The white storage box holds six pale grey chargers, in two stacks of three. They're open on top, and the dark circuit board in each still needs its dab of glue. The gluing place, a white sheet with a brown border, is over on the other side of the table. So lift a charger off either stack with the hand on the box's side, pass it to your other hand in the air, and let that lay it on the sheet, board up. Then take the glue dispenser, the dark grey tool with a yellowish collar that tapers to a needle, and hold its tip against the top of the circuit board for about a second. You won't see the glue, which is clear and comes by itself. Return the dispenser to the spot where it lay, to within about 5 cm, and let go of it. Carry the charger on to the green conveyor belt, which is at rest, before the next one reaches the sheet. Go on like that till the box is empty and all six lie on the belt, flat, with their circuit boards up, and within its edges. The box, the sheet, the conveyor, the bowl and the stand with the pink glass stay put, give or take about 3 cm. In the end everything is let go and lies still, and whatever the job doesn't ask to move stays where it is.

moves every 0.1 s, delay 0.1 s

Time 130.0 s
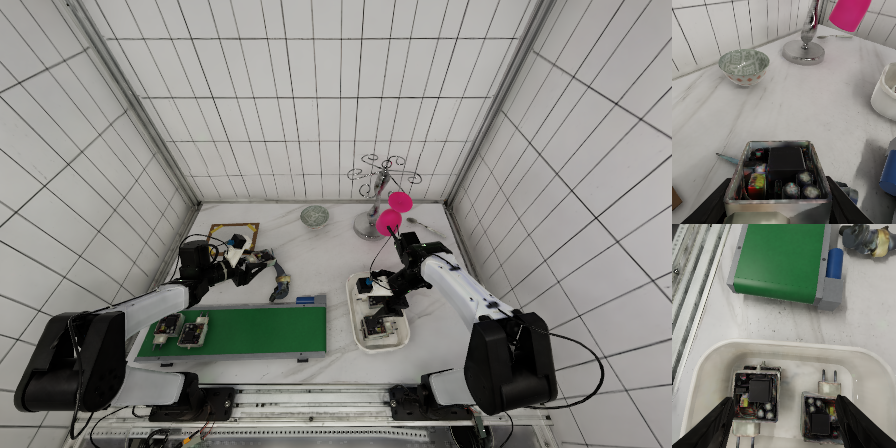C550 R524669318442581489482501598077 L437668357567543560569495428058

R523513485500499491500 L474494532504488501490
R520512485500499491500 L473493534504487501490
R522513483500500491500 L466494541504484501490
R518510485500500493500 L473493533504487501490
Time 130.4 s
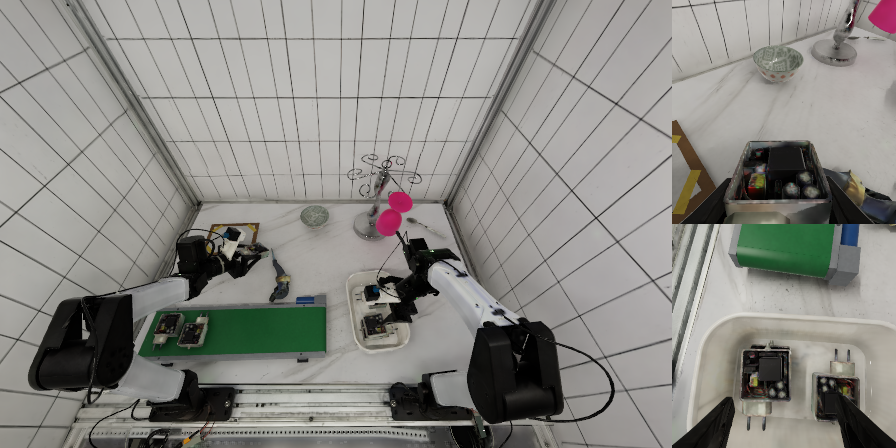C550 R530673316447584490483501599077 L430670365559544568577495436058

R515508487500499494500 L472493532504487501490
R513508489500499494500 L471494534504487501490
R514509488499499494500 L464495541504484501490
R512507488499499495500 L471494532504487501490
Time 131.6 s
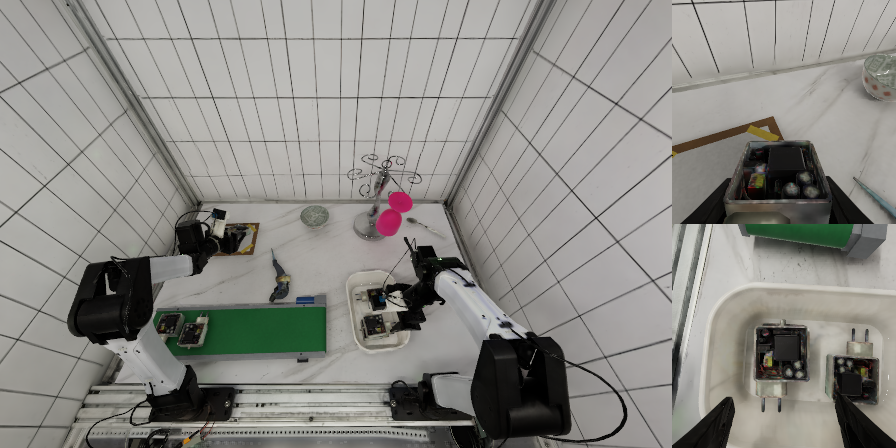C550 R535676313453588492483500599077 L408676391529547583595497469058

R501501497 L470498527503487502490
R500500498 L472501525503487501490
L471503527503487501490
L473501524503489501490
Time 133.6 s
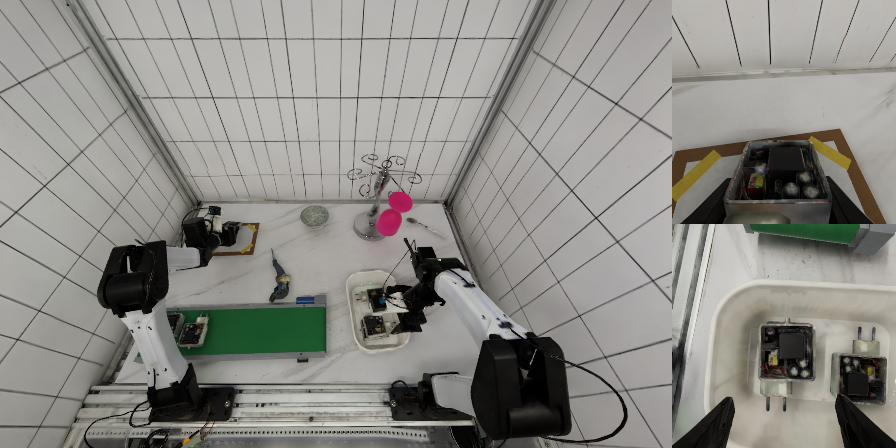C550 R536676312454588490483502599077 L395686404510547588599498489058

L498495504
L500497502
hold
hold
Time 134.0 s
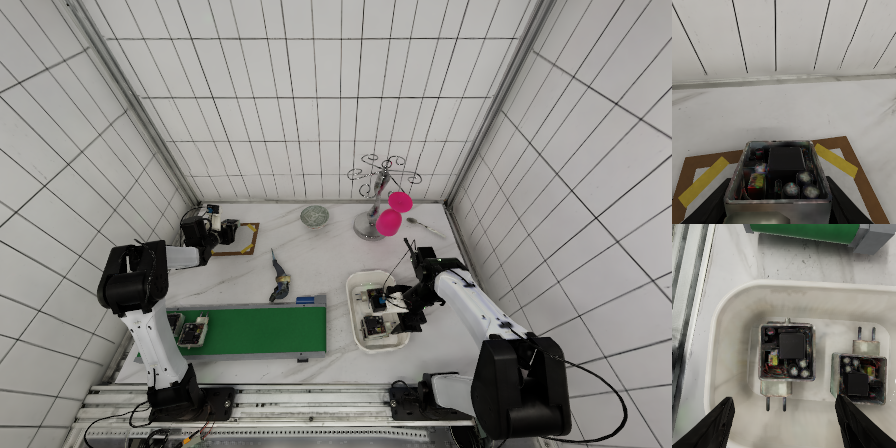C550 R536676312454588490483502599077 L393685405509545589600499490058

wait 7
L500506496499500500508
L500511493
L499515490
L499519488
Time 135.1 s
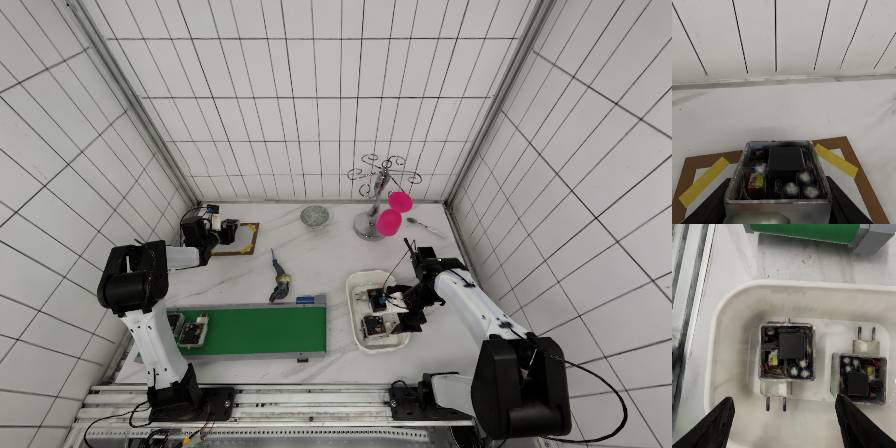C550 R536676312454588491483502599077 L393685405509545589600499490059

L498521485
L497520484
L496517485
L497515487
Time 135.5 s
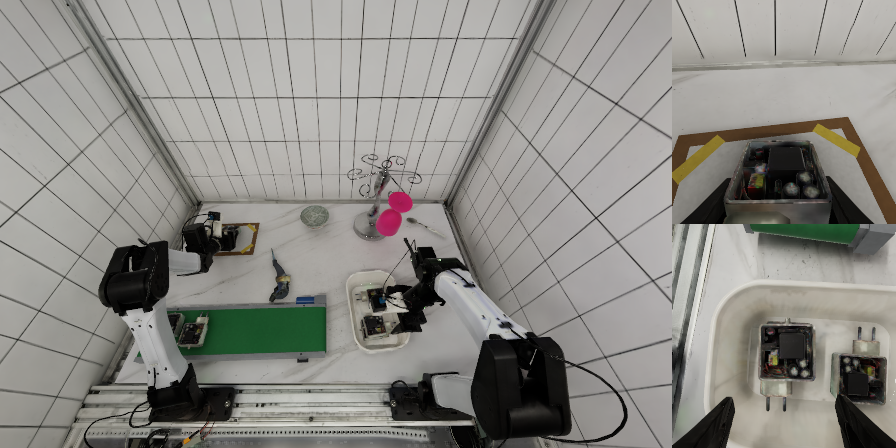C550 R536676312454588491483502599077 L393690401509546588600499491059

L498517487
L498520487
L499519488497501500500
L499519488496501500500
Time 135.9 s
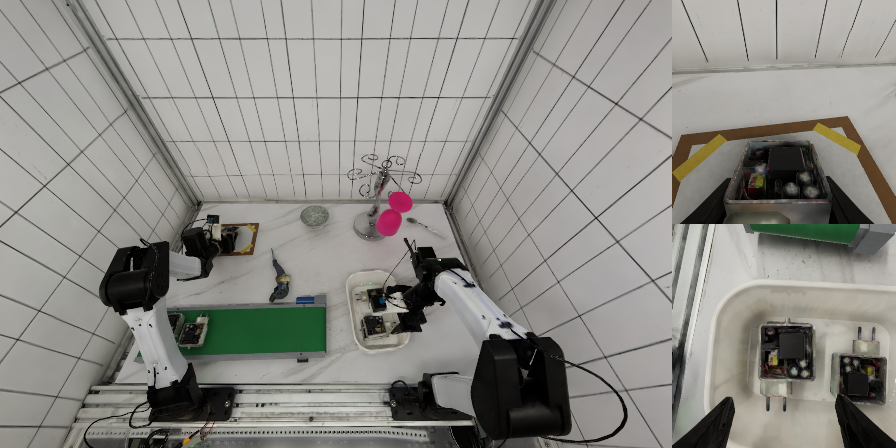C550 R536676312454588491483502599077 L393691400508542590600500491059

L499518489495501500500
L499518489495501500500
L499518489494501500500
L499518489494501500500
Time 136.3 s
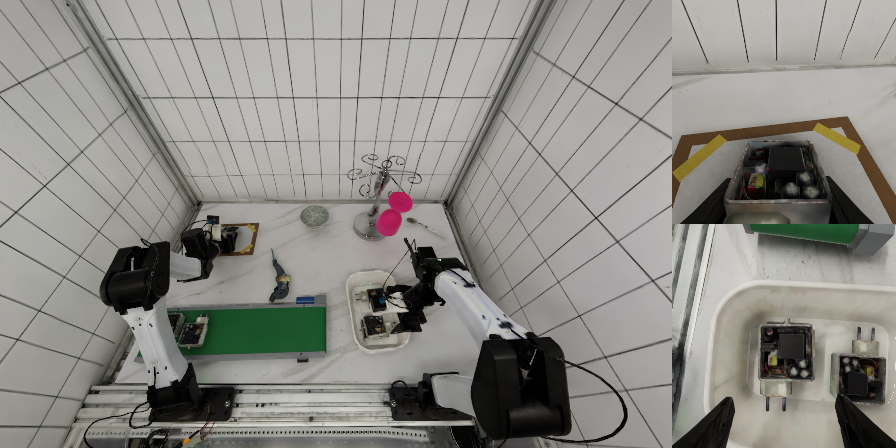C550 R536676312454588491483502599077 L393691400509541591600500491059

L499518490494501500520
L500518491494500499520
L501513494495500499512
L502501500
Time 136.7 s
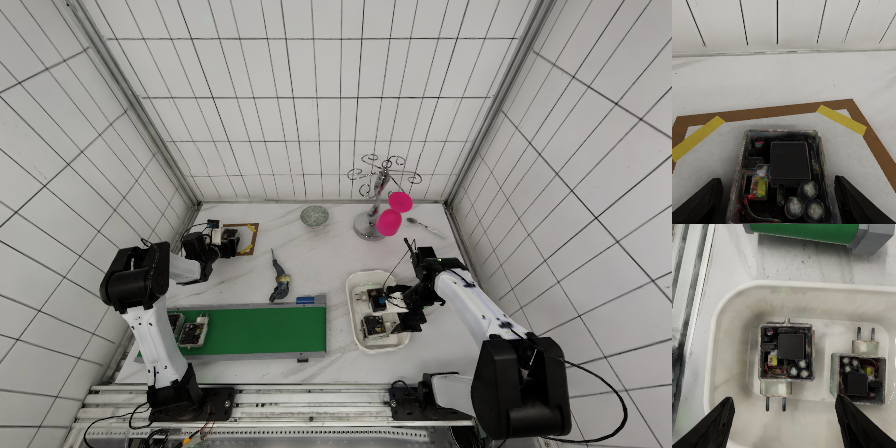C550 R536676312454588491483502599077 L392696397509546588600499491077

L502495502
L502495502
L502495502
L502495502
L501485499
L500474496
L503456488500499500500
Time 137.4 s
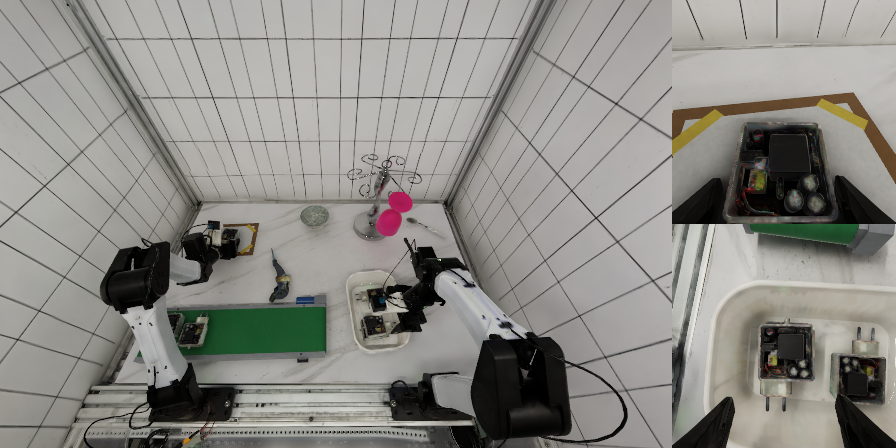C550 R536676312454588491483502599077 L392696396509548588600499491078

L506438483501498500500
L517445480498495499496
L526463480494490499500
L532488479490489498500
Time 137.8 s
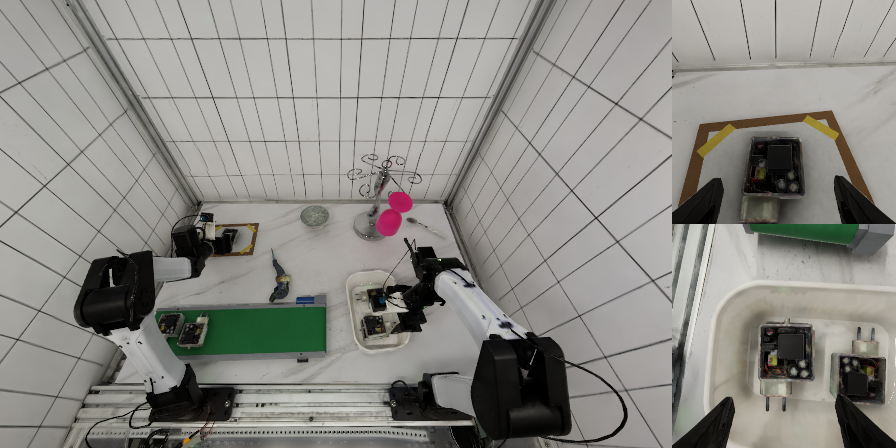C550 R536676312454588491483502599077 L395680392507548587600499492076

L533505475485486497500
L527506474485483497500
L522499477488483498500
L523494478489482498495
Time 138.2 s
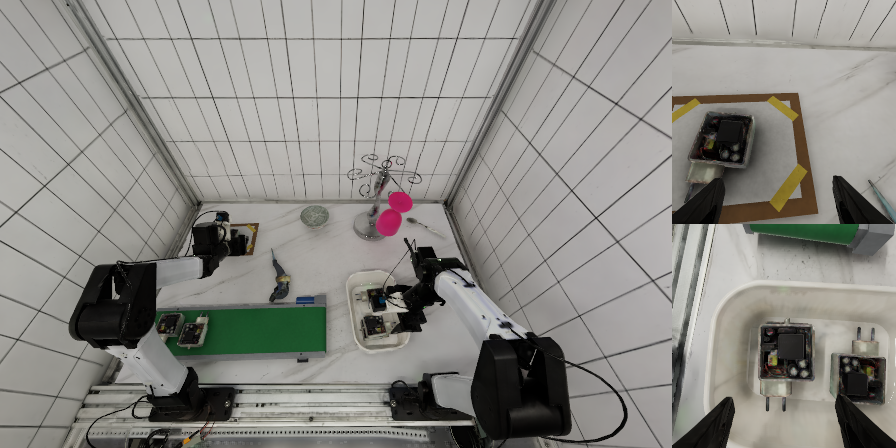C550 R536676312454588491483502599077 L409681385503561579600496499075

L524492478489481498495
L522490482490482499495
L523486483491481499495
L523486482491480499495
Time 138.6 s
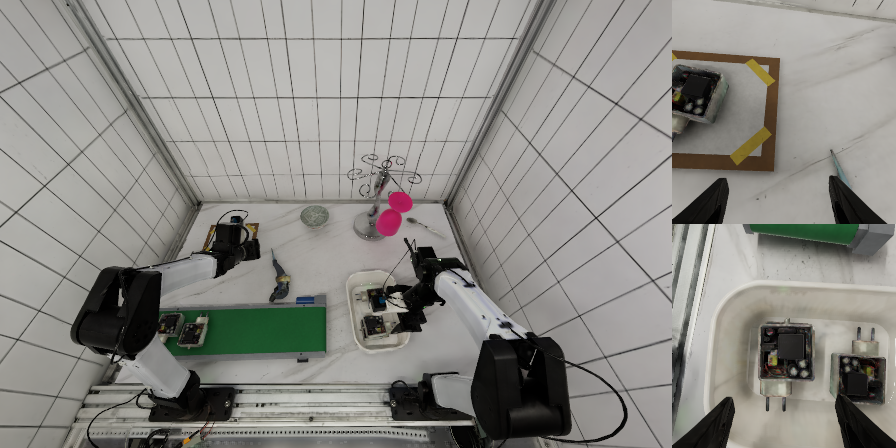C550 R536676312454588491483502599077 L421682377496572569599496511068

L522486483492481499500
L524489481491481499495
L523492479489480499495
L521497479489481500500
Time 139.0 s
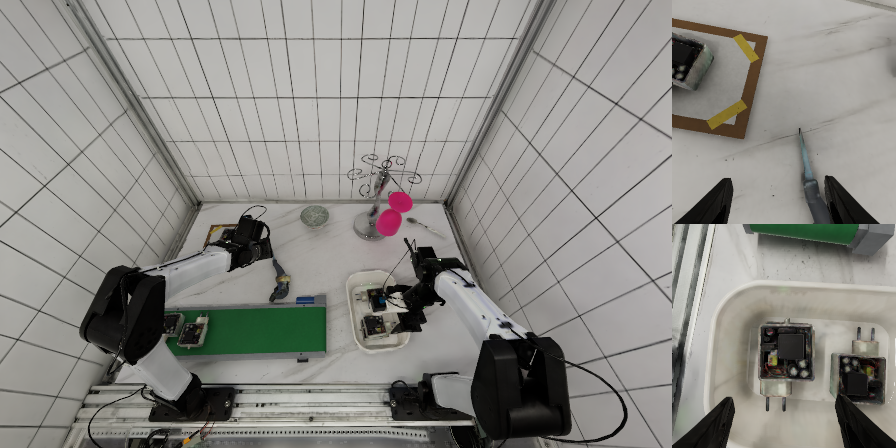C550 R536676312454588491483502599077 L433678372489579560597495523062

L520503478488482500495
L516507478488483501495
L513506481489485502500
L507503486493488502500
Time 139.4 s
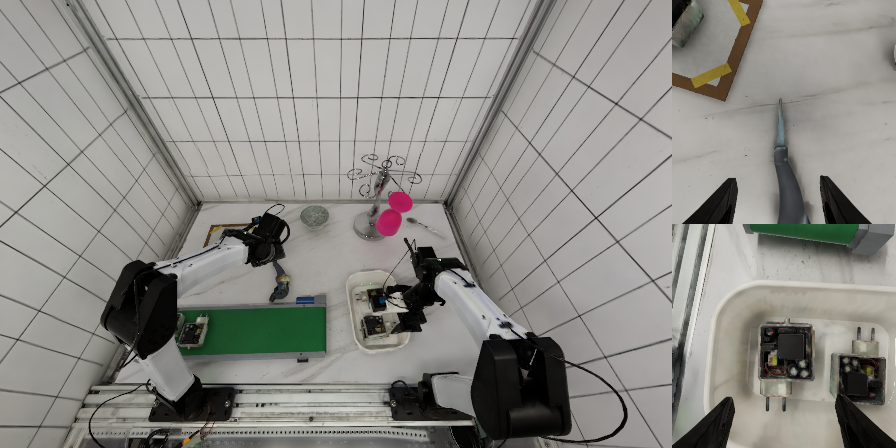C550 R536676312454588491483502599077 L443678367485586548593497536057

L504504488495489502500
L502505491496490503500
L504505494497492503500
L505504496498493503500
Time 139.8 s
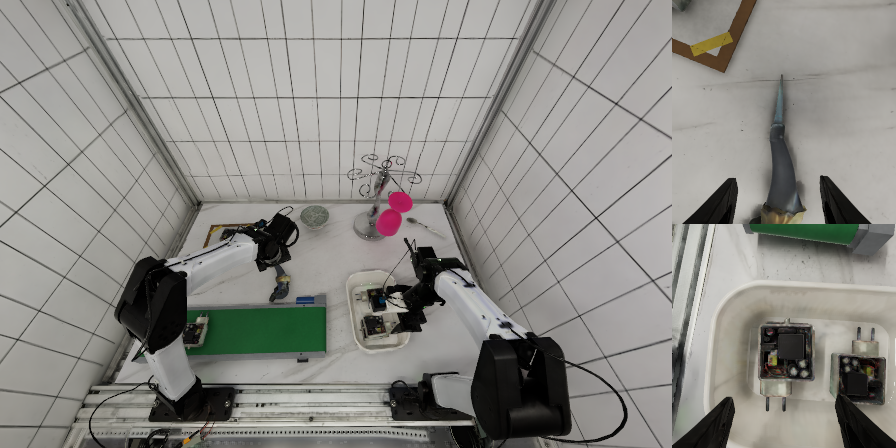C550 R536676312454588491483502599077 L446679363482590540590499543056

L502502498499495503500
L499503500500496502500
L497505502501496503500
L497508502501497502500
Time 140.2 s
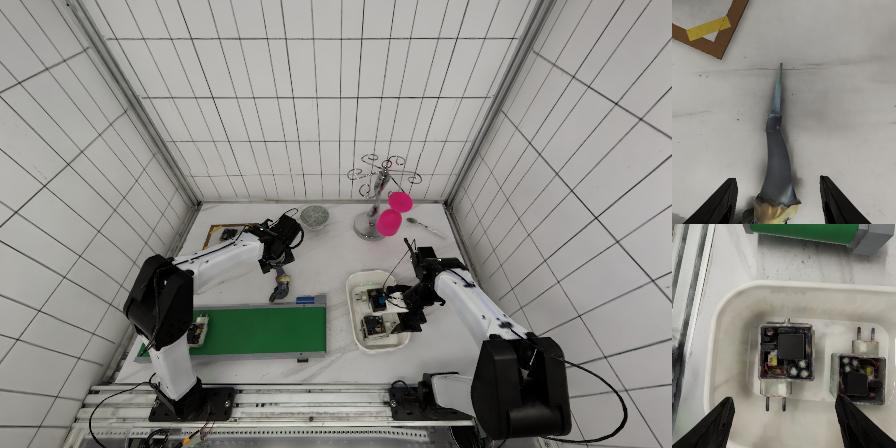C550 R536676312454588491483502599077 L448681361481591538589500546056

L497508502501497503500
L497507502501498503500
L497505502502498503500
L497504502502498503500
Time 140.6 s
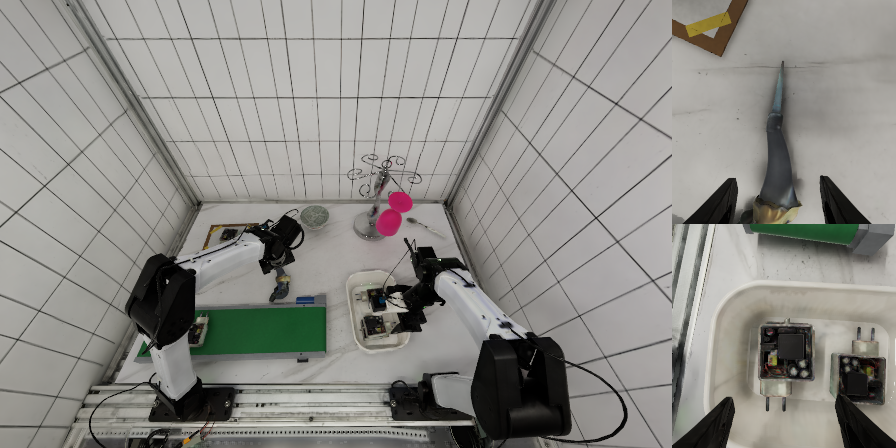C550 R536676312454588491483502599077 L448682361480591537589500546056

L497504502502498503500
L496504501501498503500
L497504501501499503500
L497504500
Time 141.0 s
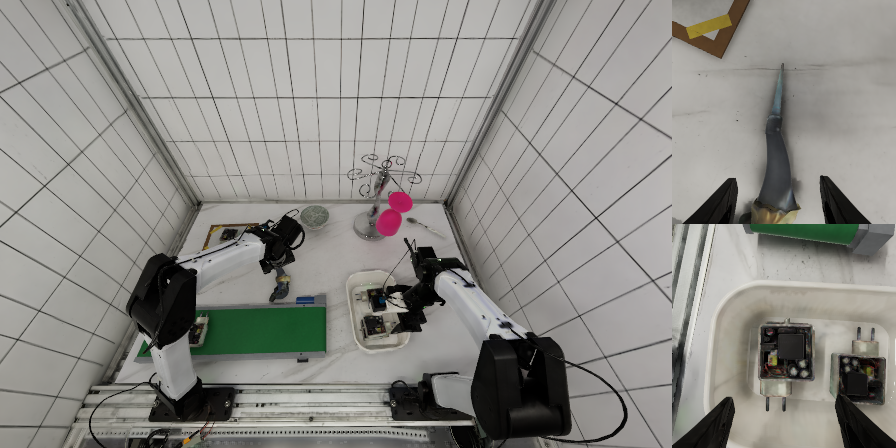C550 R536676312454588491483502599077 L448682362479590538588501547056

L498502500
hold
hold
hold
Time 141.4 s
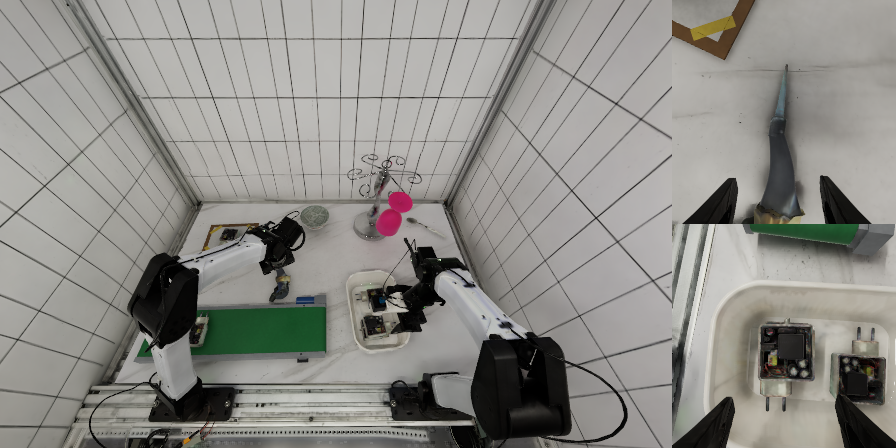C550 R536676312454588491483502599077 L447683362477590538588502548056

hold
L498510502
L497520505500502499500
L496530504
L498534504
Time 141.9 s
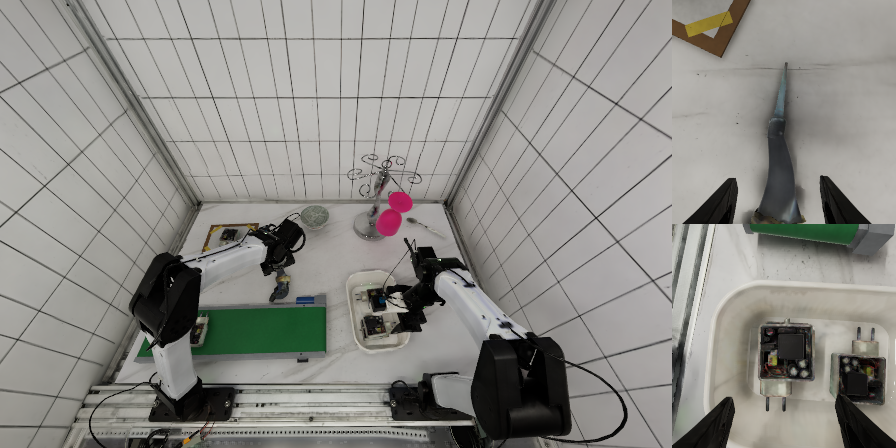C550 R536676312454588491483502599077 L447686362477590538588502547056

L499527506
L500521507
L501513507502502498500
L501510506
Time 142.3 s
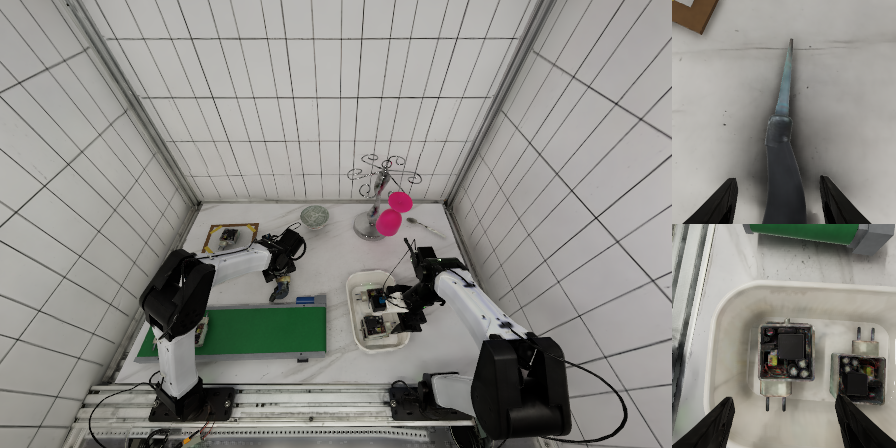C550 R536676312454588491483502599077 L447696361477590538588503547056

L500506505501501499495
L499503504500501499495
L498501503
L498500502
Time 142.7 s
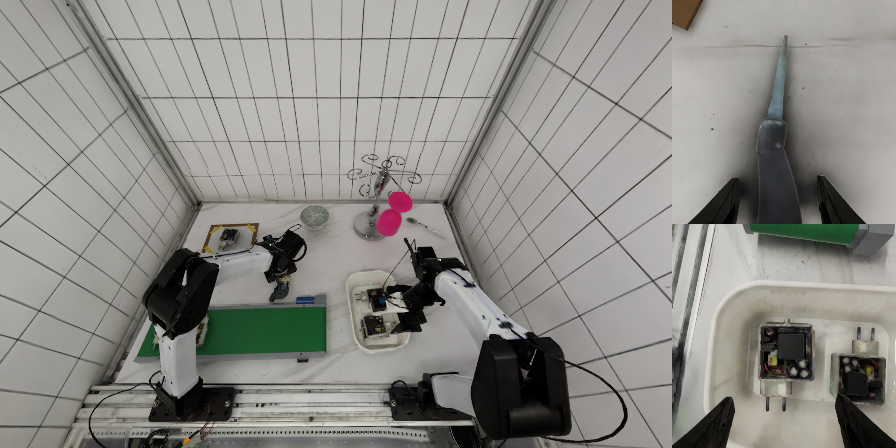C550 R536676312454588491483502599077 L447698362478589539589502546052

L498500502
L497500502
L498501501
hold
hold
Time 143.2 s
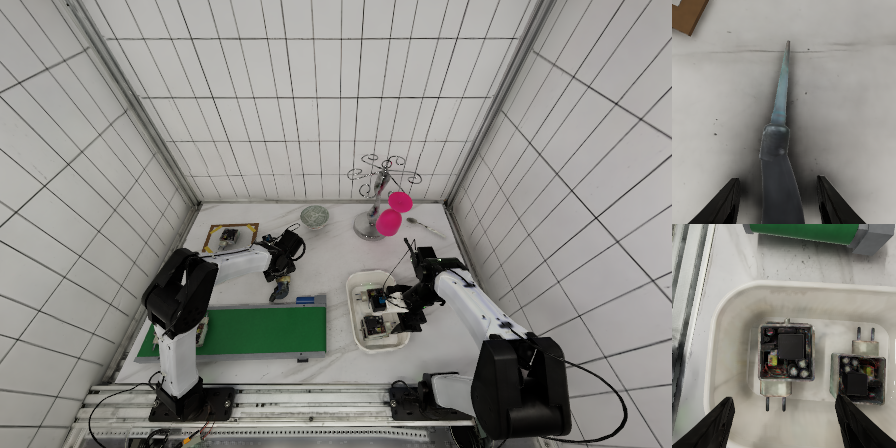C550 R536676312454588491483502599077 L446698363478589539589502546052

L502501499
hold
L501500500500500500490
L500500500500500500490
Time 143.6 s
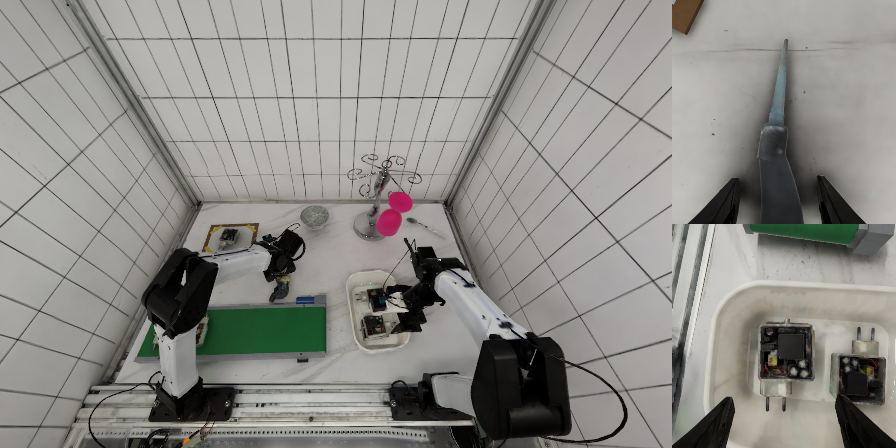C550 R536676312454588491483502599077 L446698363478590539589502546050

L500500500500500500495
hold
hold
hold
L500500500500500500477
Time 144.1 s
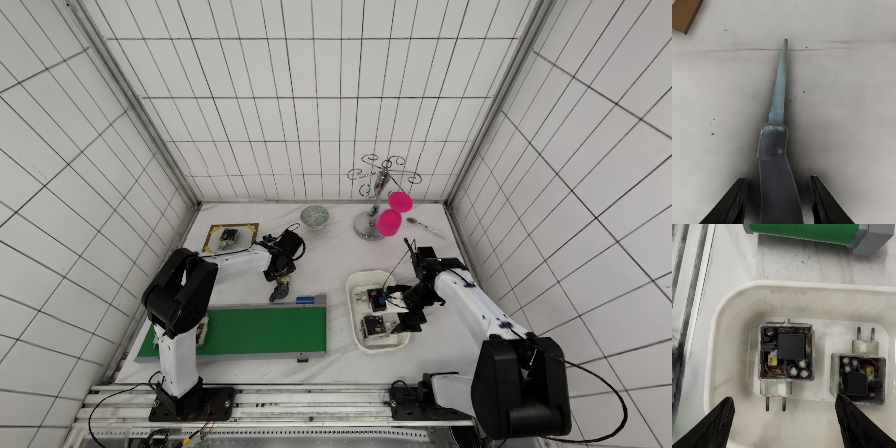C550 R536676312454588491483502599077 L446698363478590539589502546043

L500500500500500500477
L501500500500500500486
L501500500500500499486
L501500500500500499486
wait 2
L501489500
L501478500
L499458501
L497437503
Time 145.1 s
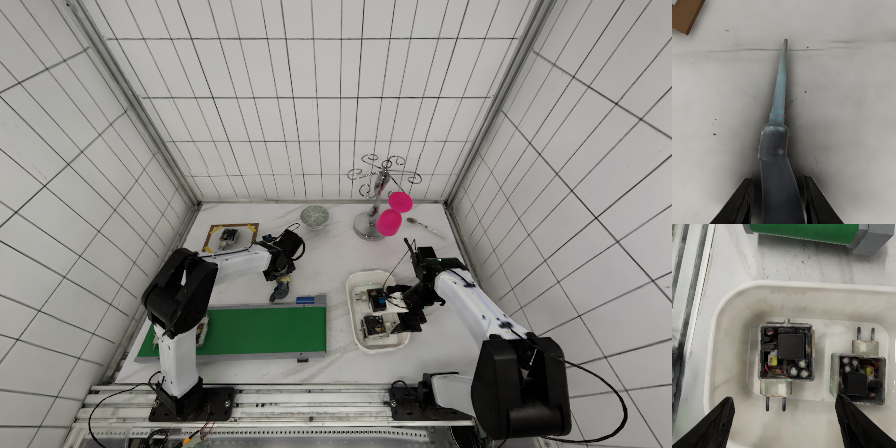C550 R536676312454588491483502599077 L446698362478590538589503545034

L485432509500499498490
L473433515501499497490
L464442516500500497490
L458457513498501498490
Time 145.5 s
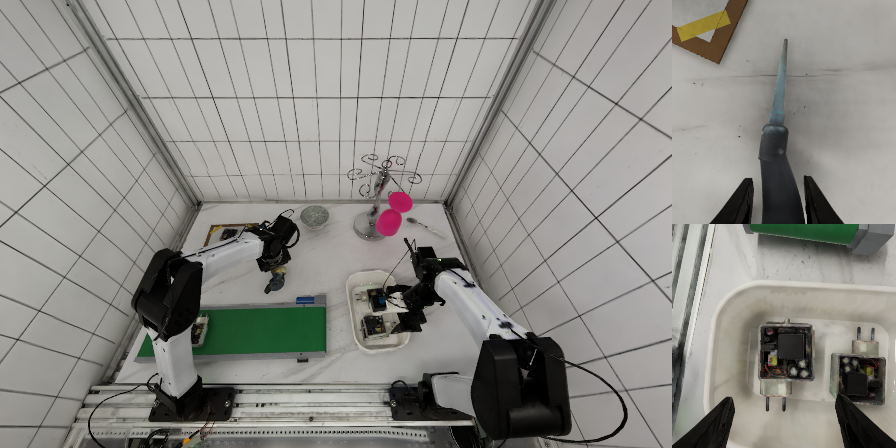C550 R536676312454588491483502599077 L442686365480592534588502547034

L459466512497503498490
L461468514497504497490
L462467517498504496490
L463469519498504496490
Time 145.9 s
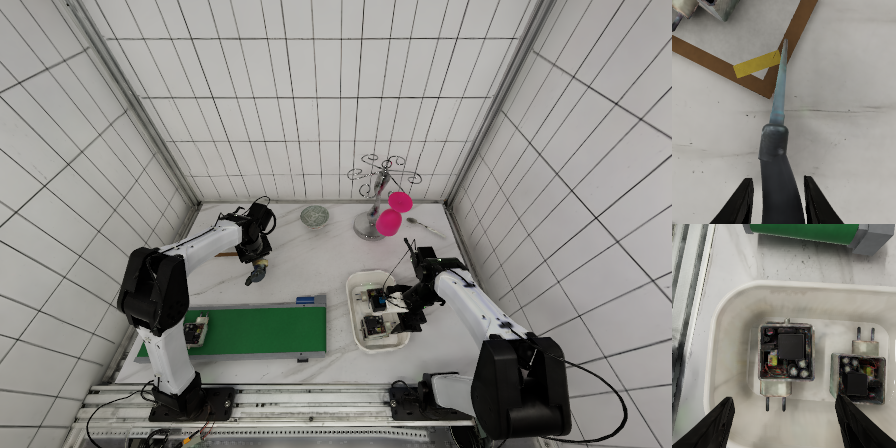C550 R536676312454588491483502599077 L427682369481595526587504549034

L463475517497504496490
L464483514495505497490
L468487511495505498490
L474487509495505498490
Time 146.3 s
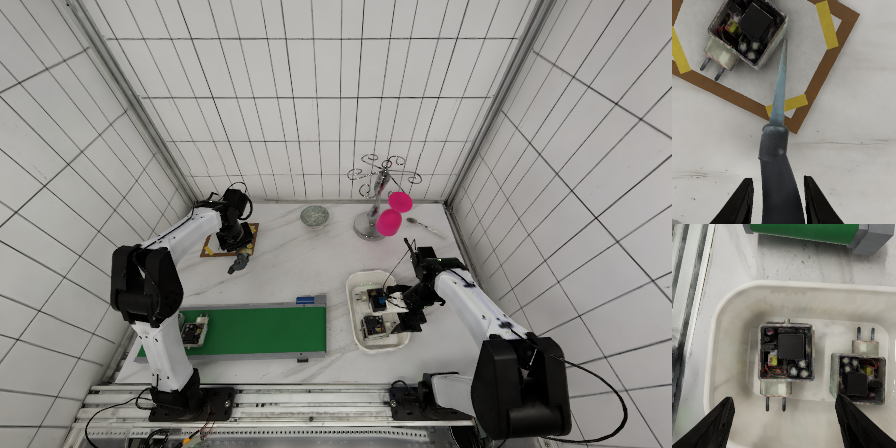C550 R536676312454588491483502599077 L414677375486596523587501549034

L482485507497504498490
L486486506498504498490
L488488504499503499490
L489489503499503499490
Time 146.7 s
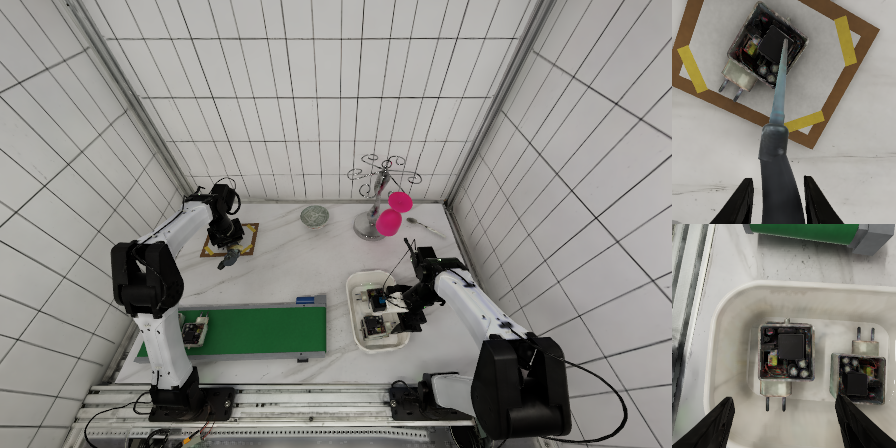C550 R536676312454588491483502599077 L407677378489598519588501547034

L490490504
L492488505
L495490505
L497491504
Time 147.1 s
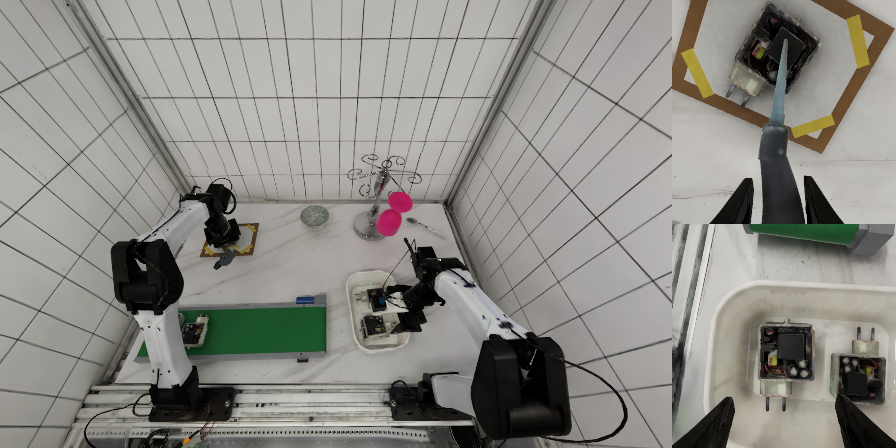C550 R536676312454588491483502599077 L404679378490598516589501546034

L498494504
L498494503
L497495502
L497495501
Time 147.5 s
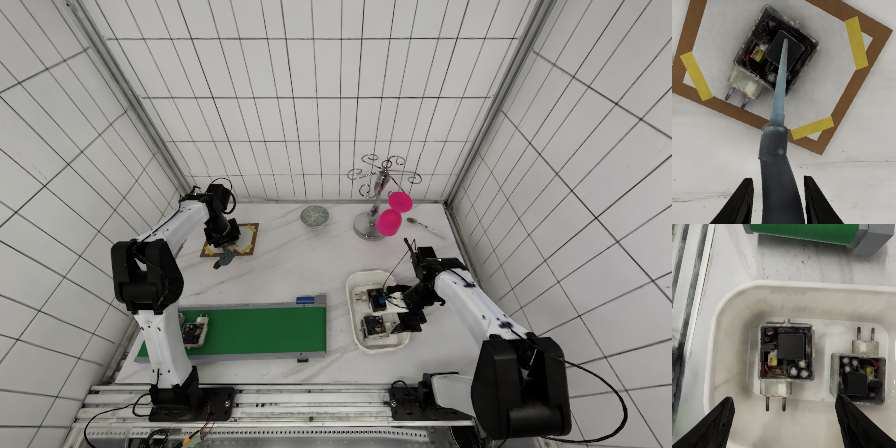C550 R536676312454588491483502599077 L404679378490598517589501546034

L497494501
L498493501
L498493501
L498493501
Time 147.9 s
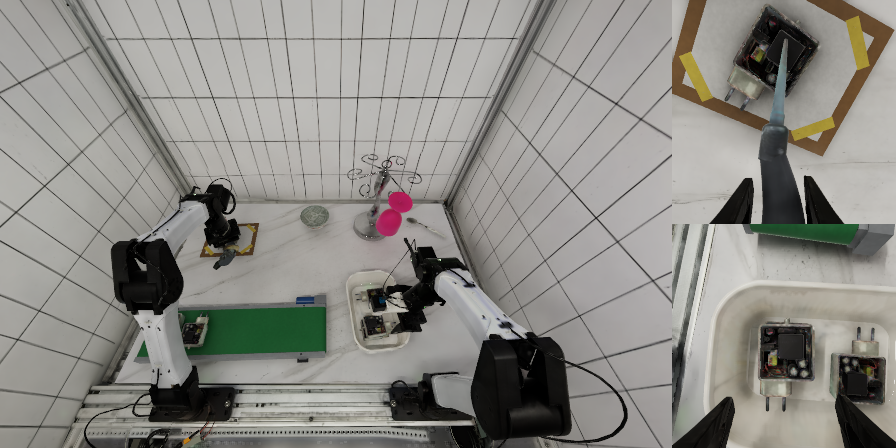C550 R536676312454588491483501599077 L404679378490598517589501546034

L498493501
L499493501
L499493501
L500493501
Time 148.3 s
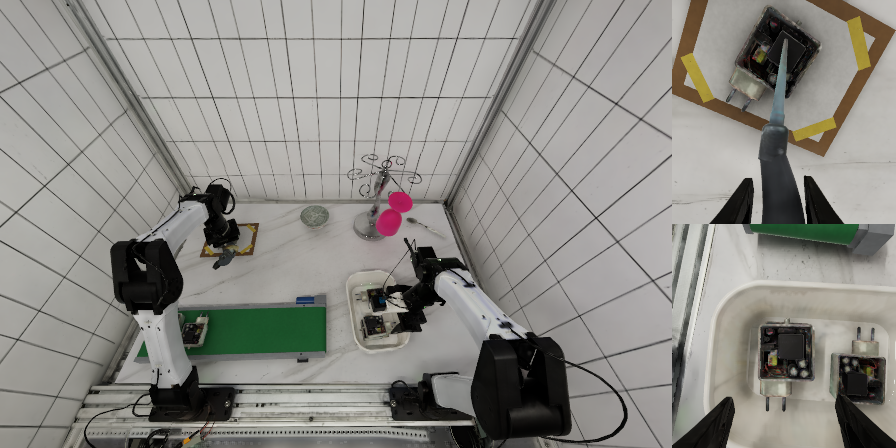C550 R536676312454588491483501599077 L404679378490598517589501545034

L500493502
L500494502
L500494502
L500494502
L500494502
L500495501
L500497500
L500498499
L500498499
L500498499
L500498499
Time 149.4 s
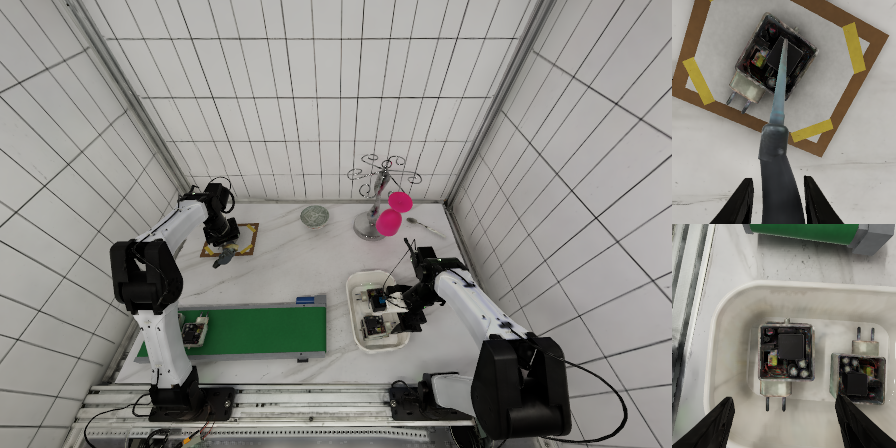C550 R536676312454588491483501599077 L404678379490598518589501545034

hold
hold
L500502499
L500502499
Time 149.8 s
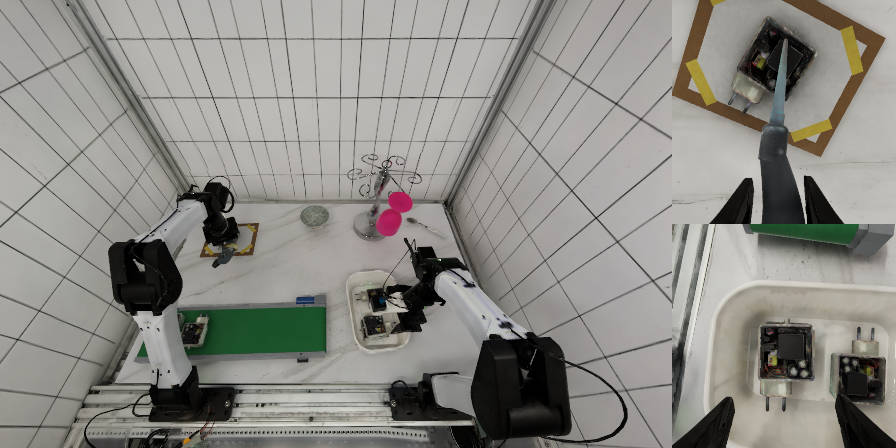C550 R536676312454588491483501599077 L404677379490598519589501545034

L500502499
L500502499
L501506496498500499490
L502510493496500499490
L502514493496500498490
L502515494496500498490
L503514495497500498490
L502514497
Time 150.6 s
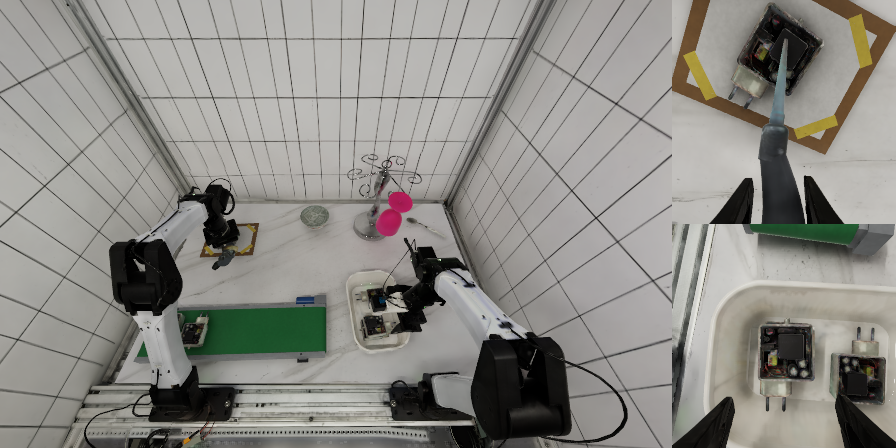C550 R536676312454588491483501599077 L404679377490598516589502545034

L502515498
L502513500
L502511502
L502510502
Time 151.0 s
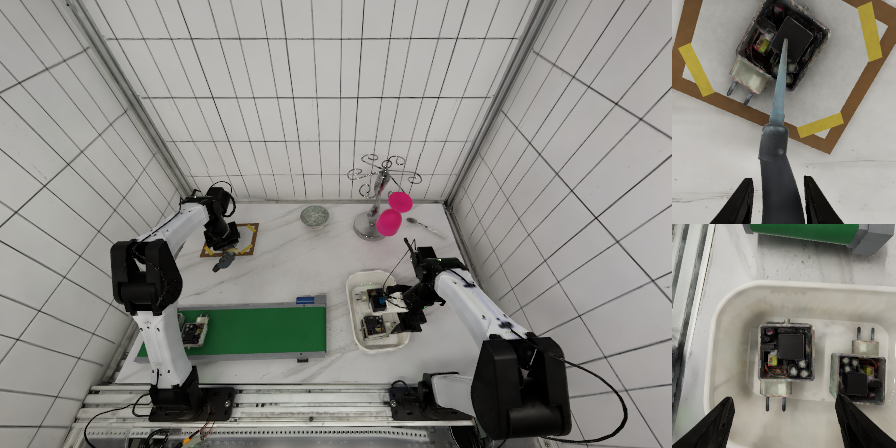C550 R536676312454588491483501599077 L404681377490598515589502545034

L503511501
L503512499
L503512499
L503511498498500498490
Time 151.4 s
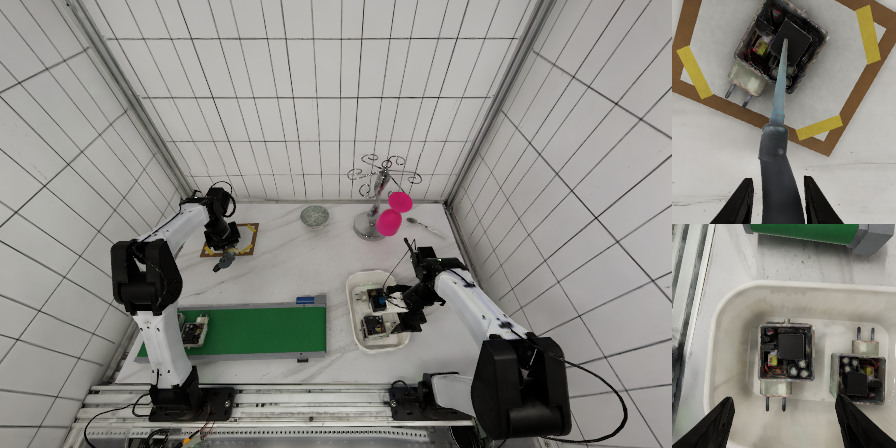C550 R536676312454588491483501599077 L404682377490598516589502545034

L503510500
L503510499498500498490
L503511499498500498490
L503511499498500498490
L503512499497500498490
L503512499498500498490
L503511499498500498490
L503511499498500498490
L503511499497500498490
L502511499497500498490
L502511499
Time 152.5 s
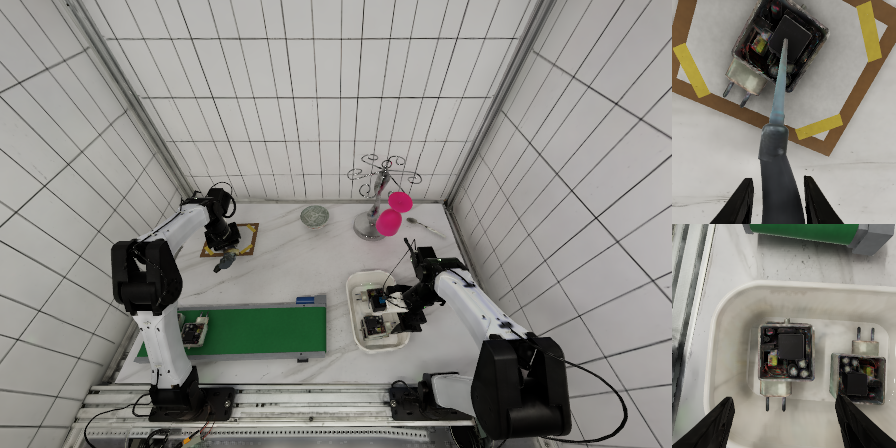C550 R536676312454588491483501599077 L404682377491598516589501545034

L501510499
L500508499
L500505499
L500505500
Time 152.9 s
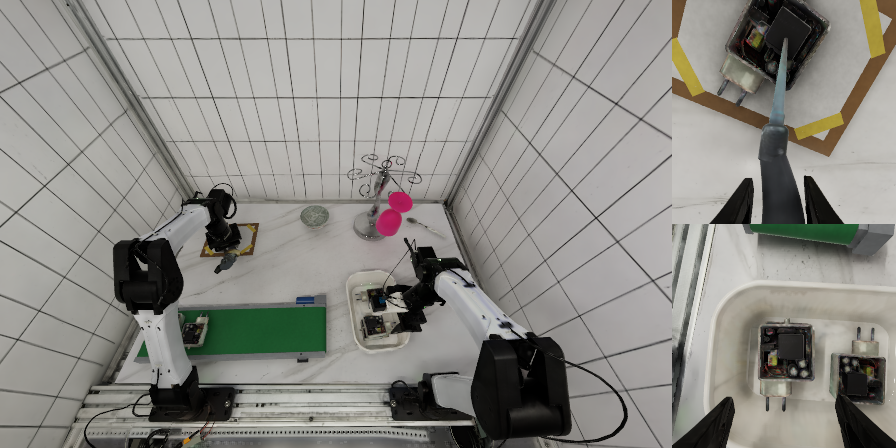C550 R536676312454588491483501599078 L404683377492599515589501545034

L500504500
L499504500
L499504500
L499502500
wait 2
